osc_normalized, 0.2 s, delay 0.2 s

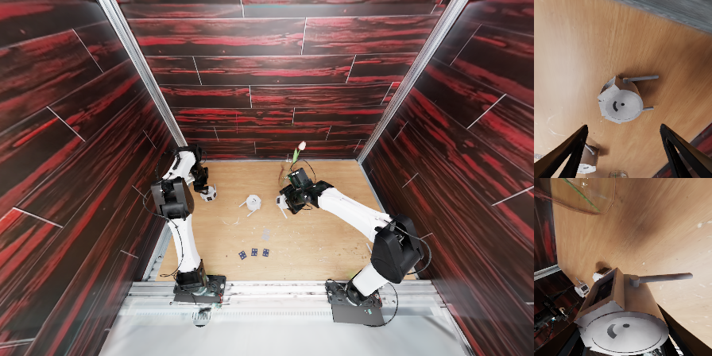R 335 -34 140, 33 40 -86, -66 -55 -51, 72. L 435 389 94, 2 -1 -100, 96 29 2, 93. Camera -58 26 795, 63 4 -78, 5 -100 -1

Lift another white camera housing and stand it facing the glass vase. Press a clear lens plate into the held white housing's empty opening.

[0.027, -0.035, -0.043, -0.077, 0.131, -0.157, 0.34, 0.000, 0.000, 0.000, -0.005, -0.007, -0.007, -1.00]
